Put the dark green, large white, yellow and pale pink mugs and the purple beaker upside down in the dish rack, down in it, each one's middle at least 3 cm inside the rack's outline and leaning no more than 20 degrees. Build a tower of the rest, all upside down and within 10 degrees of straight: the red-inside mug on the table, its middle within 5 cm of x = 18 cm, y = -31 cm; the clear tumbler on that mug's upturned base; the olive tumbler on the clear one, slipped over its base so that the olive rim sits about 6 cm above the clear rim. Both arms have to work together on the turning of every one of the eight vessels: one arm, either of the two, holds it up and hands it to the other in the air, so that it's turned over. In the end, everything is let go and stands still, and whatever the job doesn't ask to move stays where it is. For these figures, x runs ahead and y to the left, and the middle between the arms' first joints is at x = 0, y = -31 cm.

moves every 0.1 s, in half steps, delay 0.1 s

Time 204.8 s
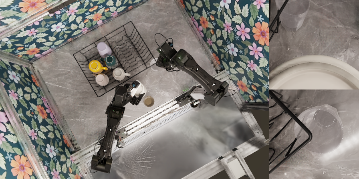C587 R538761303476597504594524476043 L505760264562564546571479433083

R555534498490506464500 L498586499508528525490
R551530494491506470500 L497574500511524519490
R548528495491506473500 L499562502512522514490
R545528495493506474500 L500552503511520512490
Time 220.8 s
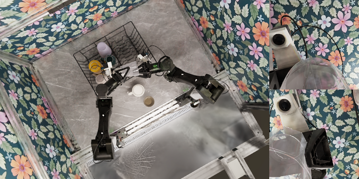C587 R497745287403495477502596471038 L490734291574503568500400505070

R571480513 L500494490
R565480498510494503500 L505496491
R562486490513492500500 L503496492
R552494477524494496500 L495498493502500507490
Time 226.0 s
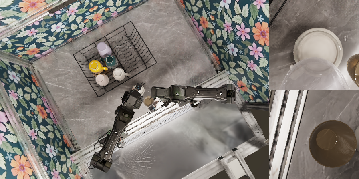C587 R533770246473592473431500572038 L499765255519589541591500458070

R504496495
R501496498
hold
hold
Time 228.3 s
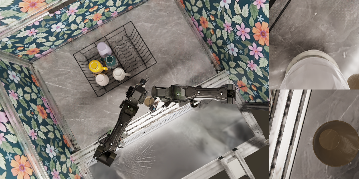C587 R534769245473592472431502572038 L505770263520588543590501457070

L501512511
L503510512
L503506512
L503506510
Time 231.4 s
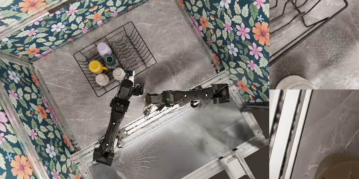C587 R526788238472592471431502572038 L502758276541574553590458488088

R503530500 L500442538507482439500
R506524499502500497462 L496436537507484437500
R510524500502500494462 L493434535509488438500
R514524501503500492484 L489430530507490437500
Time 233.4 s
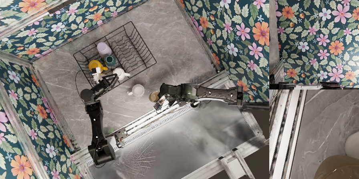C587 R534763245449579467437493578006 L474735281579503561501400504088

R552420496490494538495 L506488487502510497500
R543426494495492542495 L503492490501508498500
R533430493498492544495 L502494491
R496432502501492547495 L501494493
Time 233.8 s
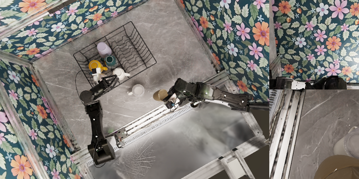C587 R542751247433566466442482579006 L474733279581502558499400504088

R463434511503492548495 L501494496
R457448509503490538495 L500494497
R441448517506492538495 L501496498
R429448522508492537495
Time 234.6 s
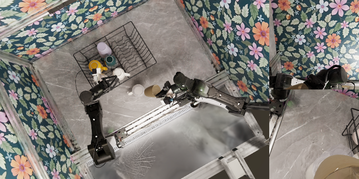C587 R528745253420549466447468578006 L474733278582502557499400504088

R418438539514496550495
R435442533512496543495
R434440534515496545495
R432436540515496548495
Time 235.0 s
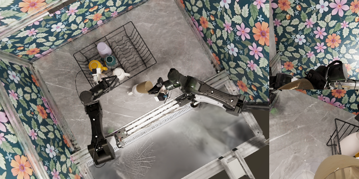C587 R517743259414540467451459577006 L474733278582502557499400504088

R425434543519496551495
R423440551520496555495
R425440553522496559495
R442438544522496553495
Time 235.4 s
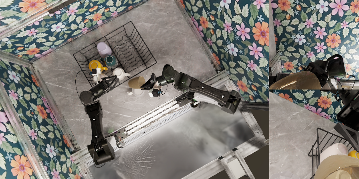C587 R506742266409528468458449575006 L474733278582502557499400504088

R448438543525496558495
R456434542528496561495
R466442537524496553495
R475448534526496551495
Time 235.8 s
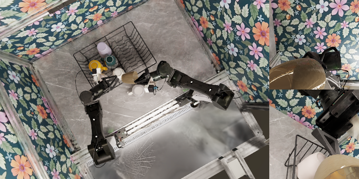C587 R497742273406513469468437571006 L474733278582502557499400504088

R483446528529496551495
R488454528528498548495
R495456519523498539495
R500458516521498537495
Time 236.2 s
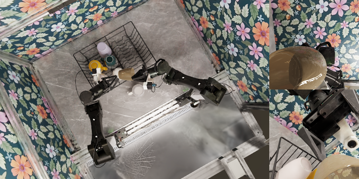C587 R492743278405501469478427565006 L474733279582501557499400504088

R504460514523498536495
R505470517521500535495
R506476518519500531495
R509476515521500532495
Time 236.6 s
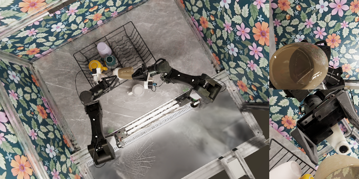C587 R492742279406493467485421559006 L474733279582501557499400504088

R512476514521500532495
R511476512519502528495
R511472509514502521495
R509468505510502516495
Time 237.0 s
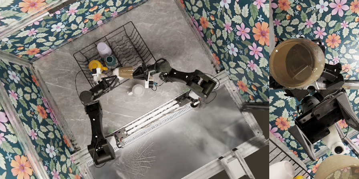C587 R492744281407486465492417555006 L474733279582502557499400504088

R508470506507502513495
R507476508507502511495
R507478508505502509495
R504482508505502507495
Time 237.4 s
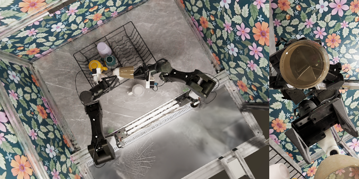C587 R493742281408483465496415552006 L474733278582501557499400504088

R502486504
R499490502
R499490502
R499490502
R499492502
R499492502
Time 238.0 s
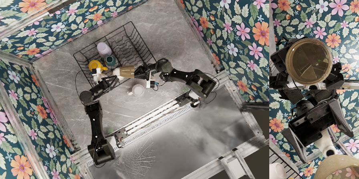C587 R493741281408482465497414551006 L474733278582501557499400504088

R500494500
R500496500
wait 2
L505502509
L510504516500500497500
L519508528
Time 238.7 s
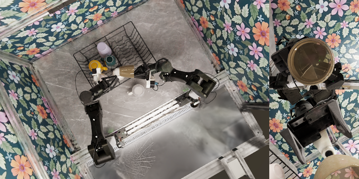C587 R493740281408482465498414551006 L475732279582501557499400503088

L530514536499500494500
L538516546497498495500
L540514550495496493500
L539510547497496495500
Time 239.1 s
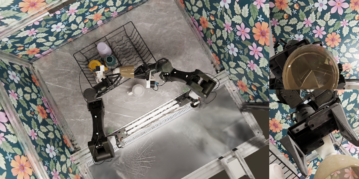C587 R493740281408482465498414551006 L480733282583500555499400502088

L535510546495494496500
L527514540495494496500
L521516535494494498500
L510520526492494497500
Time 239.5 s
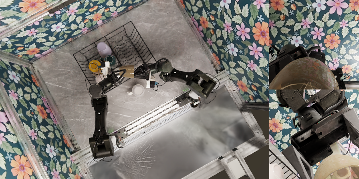C587 R493740281408482465498414551006 L487731287583499555498400501088

L504522521494496498500
L500522516494496498500
L500522516494498498500
L500520513494498498460
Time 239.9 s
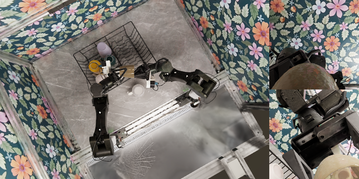C587 R493740282408482465498414551006 L487731288583499556498400501088

L501520511494498498460
R500508497 L501512508497498498460
R500508497 L501510506498498499460
R501508498 L501510506498498499460
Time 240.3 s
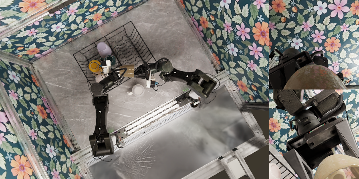C587 R493739282408481466499413550006 L488733289583499556497400503067

R501506498 L500508503499498502460
R500506497 L500506503
R500506497 L500506503
R500506497498500499537 L500506503
R500506497498500499537 L500506503
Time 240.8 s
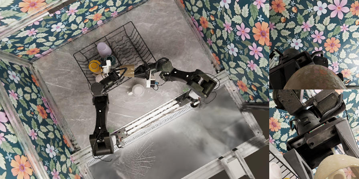C587 R493739282408481466499413550011 L488733290582499557497400503067

R500504497498500499526 L500504500
R500504497 L497498495
L498494493
L498494493
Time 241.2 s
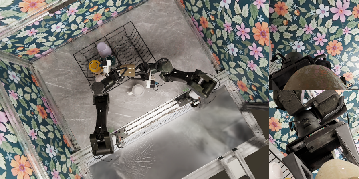C587 R493739282408482466498414550042 L488735291581501558498400504067

L501494493
L502494494
L502494494
R516498502 L491494495
R534498502 L480494497
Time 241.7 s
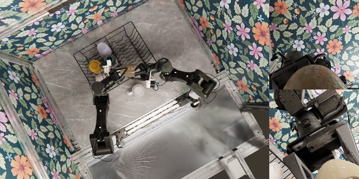C587 R493740282408482466498414551042 L488735290582501557498400504067

R557494505497502500500 L472490503505496504490
R572482509 L474486507507494508490
R568478521493504499500 L488480511511490519490
R554478528488506496500 L502472514514486527490
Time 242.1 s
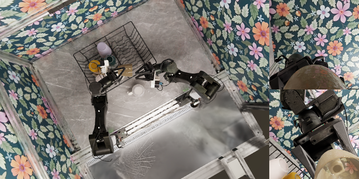C587 R501741283407483469498415553042 L485735291581502558499400504067

R529480541477512490500 L511470509518482538490
R509486556468516485500 L520470503519480546490
R496494569461522479540 L525480494517482552490
R488492582456526478540 L522492489514484557490
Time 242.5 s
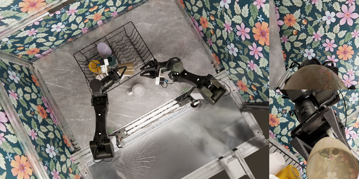C587 R506737288404483476498421561051 L487731292576510564516401497067

R490486587456530478535 L513504480509486559490
R494486587456532478515 L508510473507488559490
R501492585455534477508 L506512464505492561490
R505494583455536477500 L504512457505496561490
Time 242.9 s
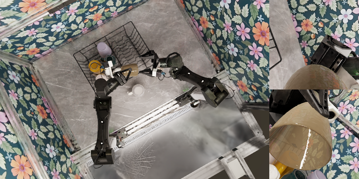C587 R505736299401490492500435576095 L491730289569525568541409493067

R513498580455536477500 L500510452504500562490
R519500576456536478500 L497510446504504562490
R525500571458536479500 L495510439504506562490
R529500566458536479500 L492512433503510561490
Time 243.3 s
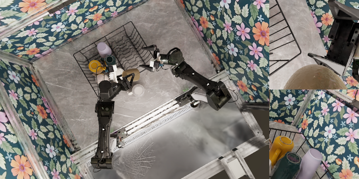C587 R506736309400502509507451587095 L492731282560542568564424490067

R537498560459536480500 L491510428503512561490
R542496556459538480500 L486508428501514560490
R548496549461538482500 L483510425501516560490
R552498544461538482500 L481510421499518558490
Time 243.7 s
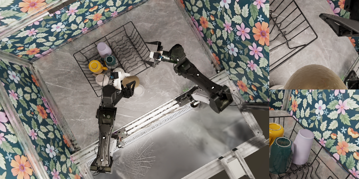C587 R511737317405515525519468593095 L492733272551556565581444484067

R560500537461538482500 L478512419498520557490
R566500532462538480500 L478510419496522556490
R571498523464538481500 L489520430496524556490
R574498516464538481500 L501530442495526555490
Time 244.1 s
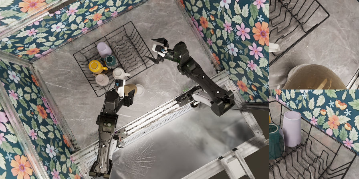C587 R519738322413531539535483592095 L490734262542569560591466475067

R579500507465540480500 L520546462496526553490
R583500502465540480500 L529552480497522552490
R589502494467540481500 L534550496499516543490
R588502489469538481500 L526550506500510536490
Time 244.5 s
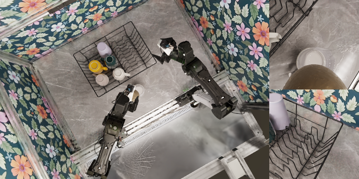C587 R530738323426547548551493586095 L497739255534578553591487461067

R568500488476530486500 L509538507500502526490
R557496486482524488500 L497524508502498517490
R550494489485520490500 L494514508501498511490
R547490489488518493500 L495510506502498507490
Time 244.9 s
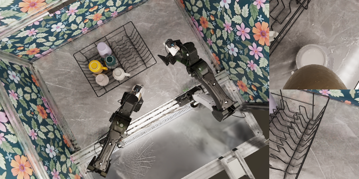C587 R540740321438559551563498578095 L500743255527582551590496457067

R540482491491516495500 L496510505501500506490
R529480492494512498500 L498510503
R525480494497510498500 L498510503
R522480495498508499500 L498510503
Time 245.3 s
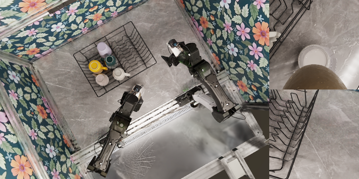C587 R546741319445566552569500573095 L499744256526582552590498457067

R524478496500508500500 L500508503
R522474497500508500500 L502504501
R520472498502508501500
R513472500503506502500
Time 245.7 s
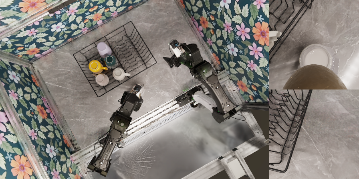C587 R549742317449569551571501570095 L499745256525582551590499457067

R509474502502504504500
R505474504503502505500
R503474505505502504500
R501474506506500505500
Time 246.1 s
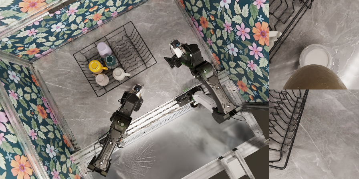C587 R550742317450570551572501569095 L499745256525582551590499457067

R501474506506500505500
R501476506505500504500
R499484504
R497492500
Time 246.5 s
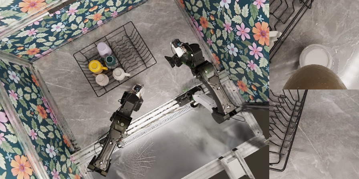C587 R551739318450568553573500568095 L499745256525582551590499457067

hold
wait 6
L507502508
L513504516
L523508529
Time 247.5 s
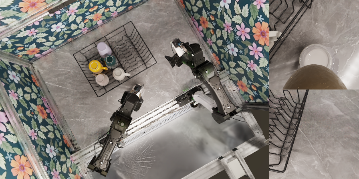C587 R550738318449568554573500568095 L499746256525582551590499457067

L530508536
L530504539508498496490
L527500537509496495490
L516500528509494495490
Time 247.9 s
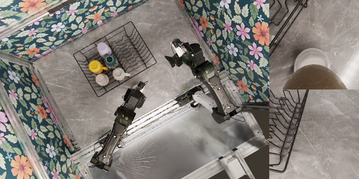C587 R550738318449568554573500568095 L504750260525584549590500455067

L509508520507494495490
L503516512502496497490
L499524507
L499524504
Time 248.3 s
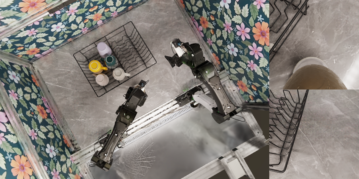C587 R550738318449568554573500568095 L505751262526582551590499456067

L499524504
L501522506
L499522504
L499522504
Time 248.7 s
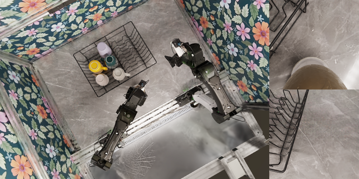C587 R550738318449568554573500568095 L506755263525582551590500456067

L500522503
L499516502
L499512502
L499506502
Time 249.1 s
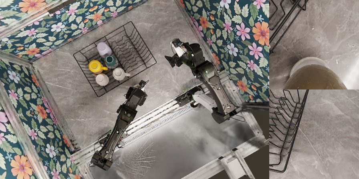C587 R550738318449568554573500568095 L506759263525582551590500456067

hold
hold
hold
L498500499501496498520
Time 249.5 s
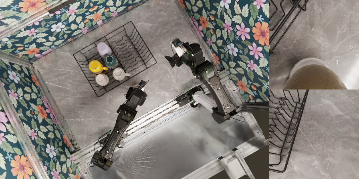C587 R550738318449568554573500568095 L506759263525582551590500456067

L498500499501496498520
L498500499501498498518
L497498498
L498494499
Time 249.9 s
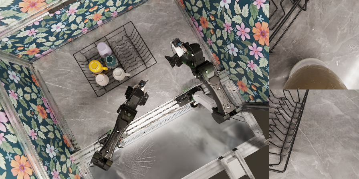C587 R550738318449568554573500568095 L506760263525582552590499457085

L498494499
L498496499
hold
L498486496
